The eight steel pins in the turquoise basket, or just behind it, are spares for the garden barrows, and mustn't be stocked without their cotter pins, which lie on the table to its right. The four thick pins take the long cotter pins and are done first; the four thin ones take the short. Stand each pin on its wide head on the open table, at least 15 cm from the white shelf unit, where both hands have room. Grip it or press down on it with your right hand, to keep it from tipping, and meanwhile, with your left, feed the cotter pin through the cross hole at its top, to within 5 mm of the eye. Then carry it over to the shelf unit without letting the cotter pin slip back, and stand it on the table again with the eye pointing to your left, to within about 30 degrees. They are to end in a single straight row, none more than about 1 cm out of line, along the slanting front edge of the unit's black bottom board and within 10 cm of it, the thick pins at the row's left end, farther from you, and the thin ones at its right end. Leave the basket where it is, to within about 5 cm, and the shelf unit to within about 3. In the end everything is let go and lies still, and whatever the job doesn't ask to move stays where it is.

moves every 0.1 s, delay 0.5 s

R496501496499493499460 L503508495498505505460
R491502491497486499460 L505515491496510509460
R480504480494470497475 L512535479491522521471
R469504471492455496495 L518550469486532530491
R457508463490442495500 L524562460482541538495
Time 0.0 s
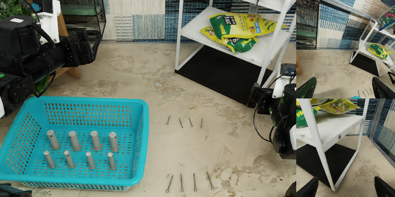C546 R587651403517517597599495484094 L461600400542520588588466465094

R446515457487434495500 L528566454480547541500
R439517454485430496500 L527569449479549542500
R440512451486429497500 L525572444478551543500
R449510452488441500500 L523570442479550542500
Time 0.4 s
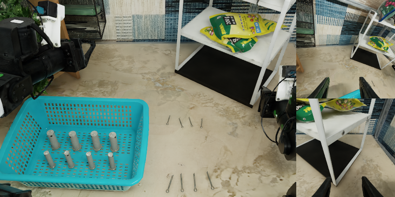C546 R587650400500520598600492501050 L462608396549531581587478456047

R458512452488452503500 L517567444480549542500
R470509459490468505500 L508552455484539535500
R479503468494481506500 L500537465488529528500
R486498477497490506500 L494518478493517517500
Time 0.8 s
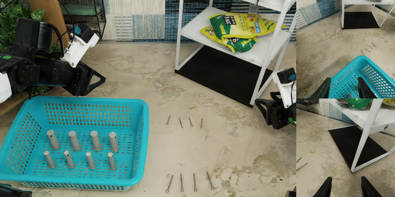C546 R577652394450534580581487557050 L471629386557567548565499424047

R490495486498494506500 L493506486496509510500
R493494491499496505500 L494500491497505505500
R494494494499497505500 L497498493497503503500
R496494496499499505500 L499498493497502502500
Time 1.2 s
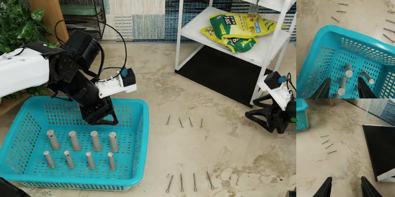C546 R569656386426542553556493583050 L477648372540591513526502404047

R498495499499500503500 L499498494497501502500
R499497501 L499499494497501502500
R501498501 L499501495497501501500
L499502496
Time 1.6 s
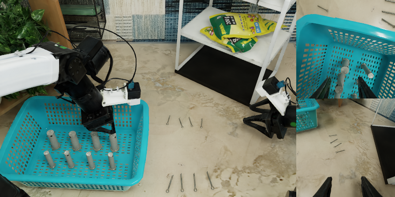C546 R567656383423540550552494585050 L476650370535593510520504402047

L500501498
hold
hold
hold
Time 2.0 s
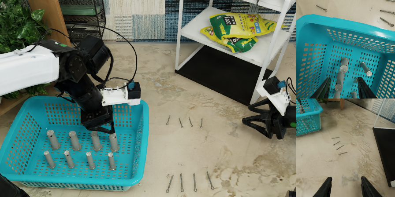C546 R566655383422538549551495586050 L476649369534594508519502402047

hold
L501503501
L501505502
L501513503
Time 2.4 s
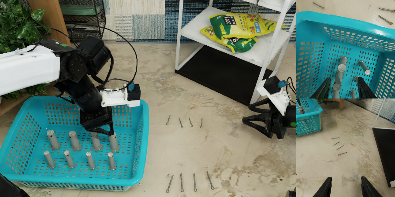C546 R566655383422538549551496586050 L475650369533594507518501402047

L501521504
L500528504
L499532503
L500530504500500499494
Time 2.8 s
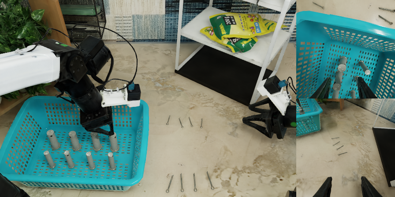C546 R566655383422538549552496586050 L475650369533594507518501402047

L500528504501499499494
L500524504
L500521503
L500516503
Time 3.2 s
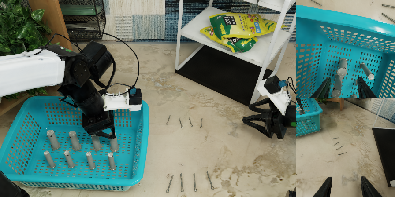C546 R566655383422538549552496586050 L476656369532595505517500402047

L499513502
L498509501
L498507500
L497506499
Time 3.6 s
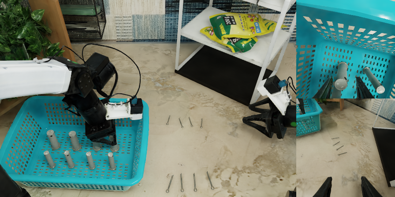C546 R566655383422538549552496586050 L476664369532595505517500401042

L497506498
L497506498
L497505498
L498503499
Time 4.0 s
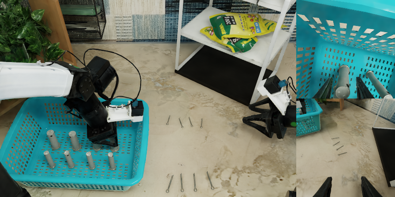C546 R566655383422538549552496586050 L476665370533594506517501401042

hold
L500501500500500499460
L500500500500500499460
L500500499500500500482
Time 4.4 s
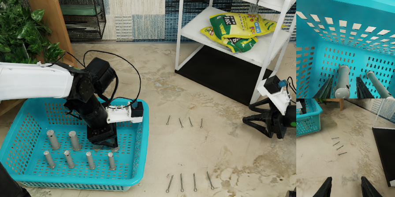C546 R566655383422538549552496585050 L476666370533594506517501402042

L500500499500500500482
L500500499500500500482
hold
hold
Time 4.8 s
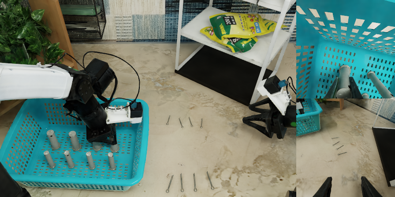C546 R566655383422538549552496585050 L476667370533594507518501402019

L500499499
L500497499
L500485500500501500490
L500472500500502500490
L503448501501507500490
L508425504503511499490
L512412505504516497490
L513411499502519498490
L525432490499521500490
L537453485496522501490
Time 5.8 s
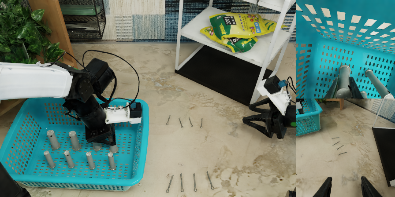C546 R566655383422539549552496585050 L475665369532595504517498402020

L555481485494522503490
L565493490494520503490
L570501495497519501490
L570504499499518499490
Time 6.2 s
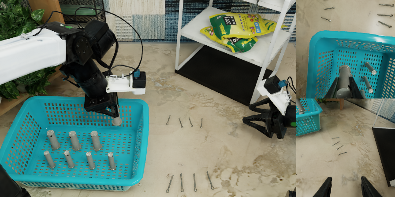C546 R566655383422539549552496585050 L480640375535593507506506400020

L562518500500518499490
L558531500500518498490
L554544500500519498490
L556549502501520497490
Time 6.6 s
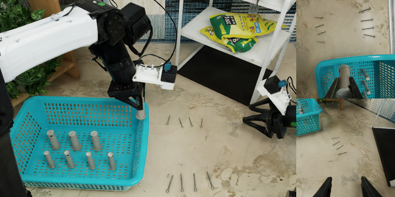C546 R566655383422539549552496585050 L501635371532594494480501402020

L553543505502518495490
L548536505503516494490
L533522503503511494490
L522512502503507494490
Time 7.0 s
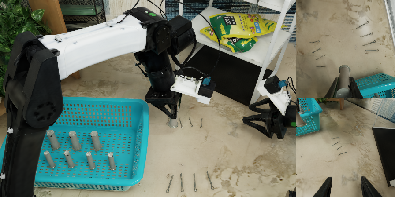C546 R566655383422539549552496585050 L519647370528595486463497407020

L514504501502505494490
L511504500502503495490
L507506498501503496490
L506507497500502497490
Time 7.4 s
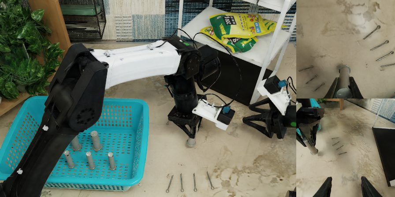C546 R566655383422539549552496585050 L530663370525595481451496413020

L507503498500502497490
L506503498500502498490
L504503498
L503502497
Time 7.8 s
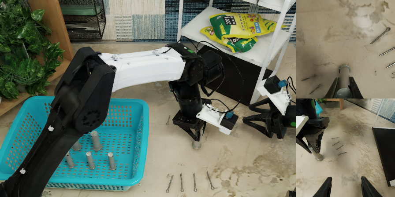C546 R566655383422539549552496585050 L532667371527595483448499415020

L502502497
L502502497
L502502497
L502502497
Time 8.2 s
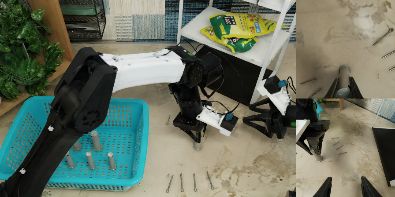C546 R566655383422539549552496585050 L533668371529594483448500415020

L502502497
L502502497
L502502497
L501502498
L501502498
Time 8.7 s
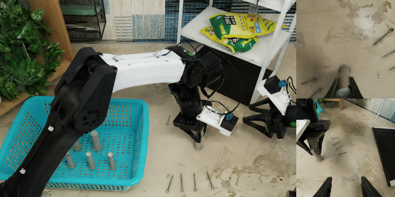C546 R566655383422539549552496585050 L534668371529594483447501415020

L500502499
L500502499
L500502499
L500502499
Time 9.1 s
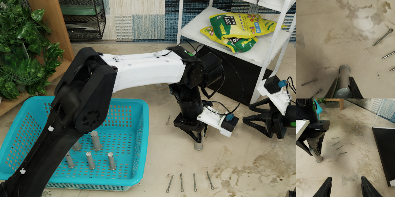C546 R566655383422539549552496585050 L534668370530594483446501416020

L500502499
L500502499
L500502499
L500502499
L499501499500500501526
L499501500500500501526
L499500500500500501522
L499493502
L499484504
L500480505
L500468505502498498500
L500459505502498498500
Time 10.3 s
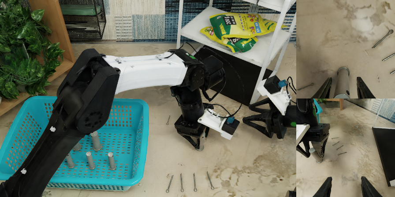C546 R566655383422539549552496585050 L534671369528594480446499416044

L499448503501487498478
L498440501499477499478
L495438492497461503488
L496432487496449505500
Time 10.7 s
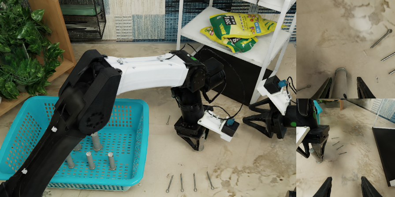C546 R566655383422539549552496585050 L534669369527594480446498416044

L493440474496442511500
L490454466494438516500
L487472463493436519500
L484485463492433521500
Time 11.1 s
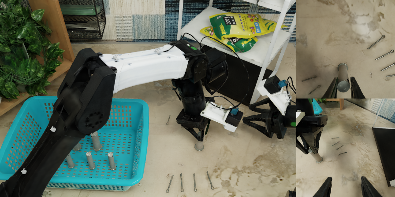C546 R566655383422539549552496585050 L535661369528594481460494409023

L483498470496431519500
L482510475499430516500
L483521480503429514500
L491524486508429510500
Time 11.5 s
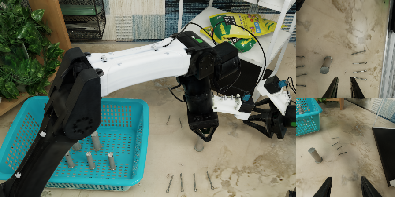C546 R566655383422539549552496585050 L536651359523596487504485401023

R494498497500497501500 L500523492512432506500
R489496495500495501500 L503522495513435504500
R473495487501490502500 L504516501513448501500
R460492480502485503500 L504514506511461499500
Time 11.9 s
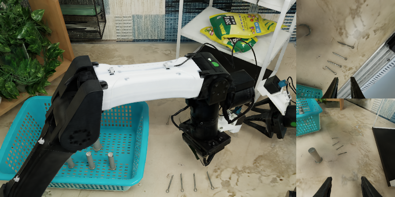C546 R566655383422539549552496585050 L530659344503599487568489428023

R452503475502480504500 L503509511509475498500
R453515473500479505500 L502506513508485498500
R465532479499479506500 L501502513507491499500
R475544485501479506500 L499500512507494500500
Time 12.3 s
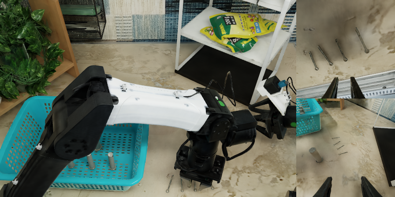C546 R565655383421539548551496586050 L527670338496600492596502471023

R485539492503483505500 L497499511506496500500
R489527497507486504500 L496499510506497501500
R492508501510491504500 L496499510505498501500
R494500501507494504500 L495498509505498501500
